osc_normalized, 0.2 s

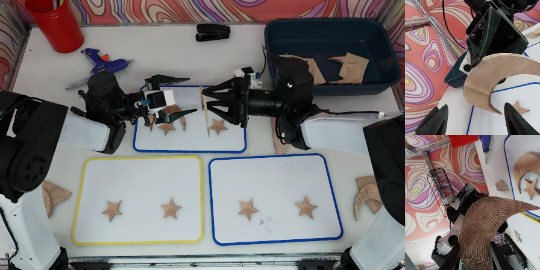R 357 -15 159, 19 97 -14, -31 -7 -95, 36. L 384 34 134, 25 -97 -2, -81 -20 -54, 67. Camera -11 -3 718, 45 0 -89, -1 -100 -1

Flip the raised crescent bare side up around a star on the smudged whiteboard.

[0.003, 0.000, -0.001, -0.004, 0.005, -0.003, 0.47, -0.001, 0.000, -0.002, -0.006, 0.007, 0.002, -0.38]
